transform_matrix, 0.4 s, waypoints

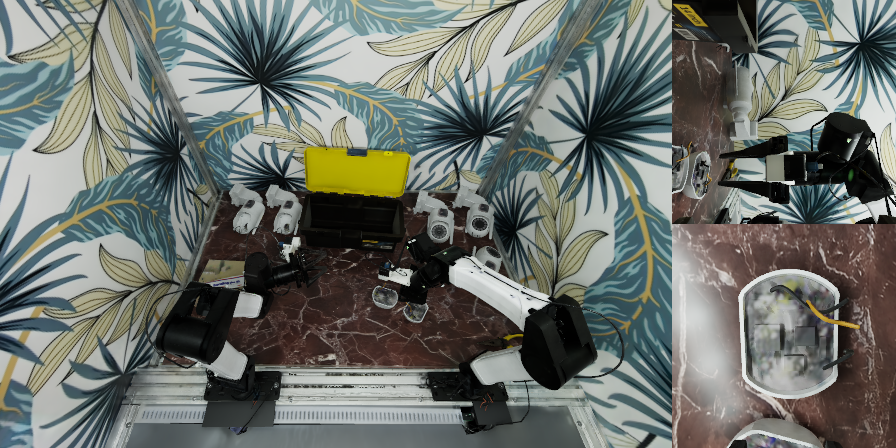R 235 -150 88, 8 28 -96, 94 -34 -3, 33. L 289 95 177, 34 -94 0, 0 0 100, 80. Camera -125 58 884, 62 0 -79, 0 -100 0
right matrix: 0.336 0.938 0.078 0.235 0.895 -0.345 0.283 -0.150 0.293 -0.025 -0.956 0.088; gripper: 0.033
left matrix: 0.942 0.003 0.336 0.289 0.336 0.000 -0.942 0.095 -0.002 1.000 -0.001 0.177; gripper: 0.080

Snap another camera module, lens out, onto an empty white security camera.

right matrix: 0.305 0.946 0.109 0.241 0.891 -0.324 0.319 -0.140 0.337 0.000 -0.941 0.100; gripper: 0.034
left matrix: 0.942 0.004 0.335 0.289 0.335 -0.001 -0.942 0.095 -0.003 1.000 -0.002 0.176
